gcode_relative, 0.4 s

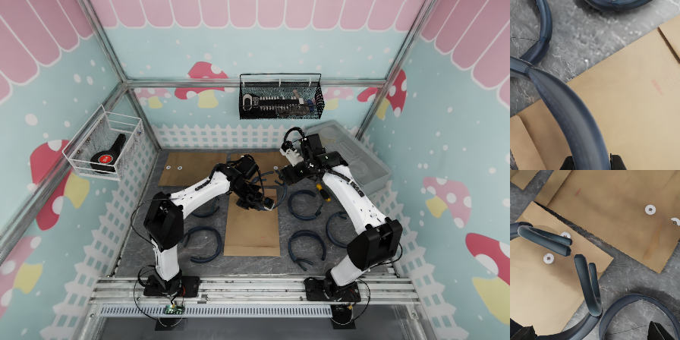R 370 -132 252, 44 38 -81, 60 -80 -5, 70. L 281 -17 141, -4 -50 -87, -86 46 -23, 21. Camera -151 -6 914, 63 1 -78, 2 -100 1

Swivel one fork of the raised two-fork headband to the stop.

T1 G91 G1 X10.1 Y17.6 Z-17.9 A-0.1 B-0.2 C-0.3 S70.2
T2 G91 G1 X-1.4 Y-0.8 Z-0.7 A0.0 B0.3 C-0.2 S0.0
